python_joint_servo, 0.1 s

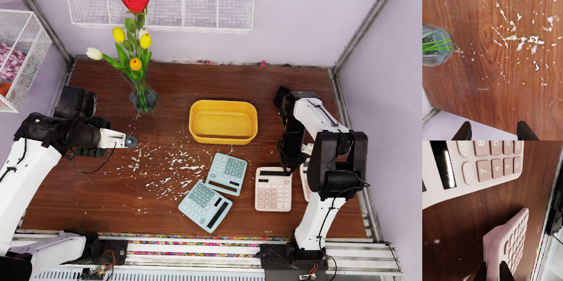R joints 2 118 87 -92 2 91, 254 -294 67, -55 -3 -84, -84 0 55, 14. L joints -10 74 71 -63 -4 86, 292 263 190, 39 0 -92, -92 10 -39, 44. Camera -19 -35 840, 44 -1 -90, 2 -100 2
right.servo_j([0.033, 2.065, 1.512, -1.604, 0.029, 1.584])
right.gripper.move(0.014)
left.servo_j([-0.179, 1.290, 1.231, -1.098, -0.076, 1.504])
left.gripper.move(0.044)

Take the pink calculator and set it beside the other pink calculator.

right.servo_j([0.032, 2.133, 1.525, -1.532, -0.002, 1.583])
right.gripper.move(0.000)
left.servo_j([-0.179, 1.290, 1.231, -1.097, -0.076, 1.504])
left.gripper.move(0.046)
